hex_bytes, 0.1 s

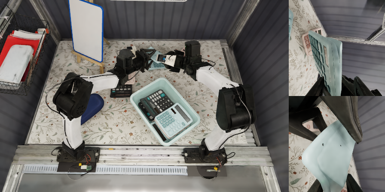R 103 698 578, -62 50 60, 21 -64 74, 32. L 40 681 590, 76 14 63, 6 -99 15, 45. Camera 870, 0 89 46, 100 0 0

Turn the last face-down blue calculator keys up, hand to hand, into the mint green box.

800800800800800800FFF7F28257F77D67EA7FC7FC
